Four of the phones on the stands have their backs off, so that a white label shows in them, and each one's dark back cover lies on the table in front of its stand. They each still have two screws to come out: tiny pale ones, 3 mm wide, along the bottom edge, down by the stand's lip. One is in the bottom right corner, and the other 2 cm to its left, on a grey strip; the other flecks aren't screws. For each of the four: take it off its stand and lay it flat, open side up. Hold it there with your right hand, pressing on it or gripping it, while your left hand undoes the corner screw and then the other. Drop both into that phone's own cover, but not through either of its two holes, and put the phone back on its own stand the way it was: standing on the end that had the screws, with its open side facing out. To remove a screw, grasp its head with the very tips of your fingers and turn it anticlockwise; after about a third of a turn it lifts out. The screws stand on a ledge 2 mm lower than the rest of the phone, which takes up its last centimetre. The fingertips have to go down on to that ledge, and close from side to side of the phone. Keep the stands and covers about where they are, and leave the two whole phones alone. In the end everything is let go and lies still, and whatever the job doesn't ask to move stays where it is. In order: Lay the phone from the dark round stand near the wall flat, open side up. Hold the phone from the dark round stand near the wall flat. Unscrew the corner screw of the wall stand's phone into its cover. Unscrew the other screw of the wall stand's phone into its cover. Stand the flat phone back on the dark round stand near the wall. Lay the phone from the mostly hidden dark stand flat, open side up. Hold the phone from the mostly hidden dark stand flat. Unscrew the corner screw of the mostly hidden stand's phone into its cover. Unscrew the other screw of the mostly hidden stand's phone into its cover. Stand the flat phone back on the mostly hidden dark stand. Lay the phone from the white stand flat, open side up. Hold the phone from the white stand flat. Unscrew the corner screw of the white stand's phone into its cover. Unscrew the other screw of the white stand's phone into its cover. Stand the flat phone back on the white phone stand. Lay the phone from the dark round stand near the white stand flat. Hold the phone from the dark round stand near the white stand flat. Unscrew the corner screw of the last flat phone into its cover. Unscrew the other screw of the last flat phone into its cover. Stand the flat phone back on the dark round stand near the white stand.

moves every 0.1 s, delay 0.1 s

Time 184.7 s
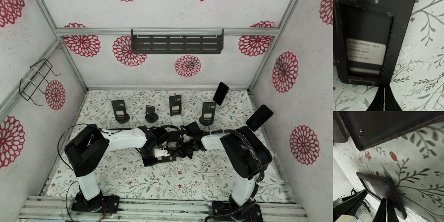C551 R502715349430572500569567473000 L474717338495600498538500407001

R505505497498501498500 L501500500500430500500
R505505497498501498500 L500501502501428500500
R505505497498501498500 L500501503501426501500
R505505497498501498500 L500500504501426501500
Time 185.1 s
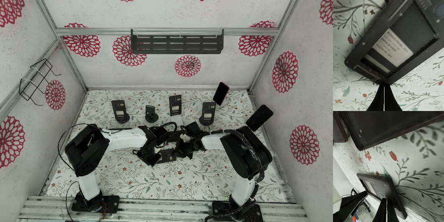C551 R502715349430571501569568474001 L474716336497600495585500447001

R505505497498501498500 L499500505502425501500
R505505497498501498500 L499499505501428501500
R505505497498501498500 L499499504501432500500
R505504497498501498500 L499499503501440500500
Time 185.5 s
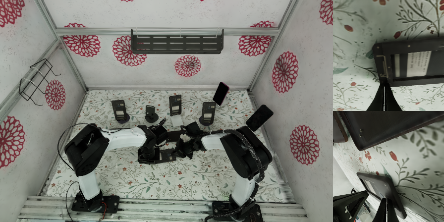C551 R502715349430571501569568474001 L475716337499600493599502512001

R505505497498501498500 L498499503502447500500
R505505497498501498500 L498497503502462500500
R505504497498501498500 L497494503502475499500
R505505497498501498500 L497487503502488498500
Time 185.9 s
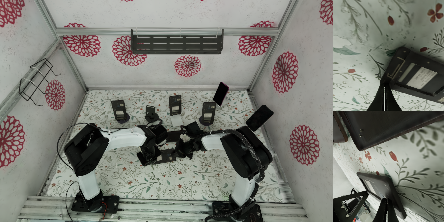C551 R502715349430571501569568474001 L476716337500600493583504555001

R505505497498501498500 L497480503502496497500
R505505497498501498500 L497477510504508497500
R505504497498501498500 L500475517506517497500
R505505497498501498500 L504480530510531496500
